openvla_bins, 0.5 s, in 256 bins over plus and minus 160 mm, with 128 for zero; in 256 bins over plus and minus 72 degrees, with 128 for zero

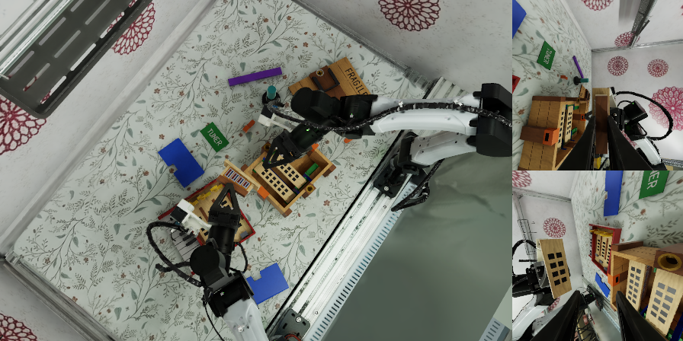R 40 -21 837, -70 58 43, 41 -17 90, 47. L -62 46 782, 13 -93 35, 12 -33 -94, 16. Camera 985, 0 -19 -98

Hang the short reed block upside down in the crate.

119 126 114 110 112 130 143 131 124 125 133 133 125 0
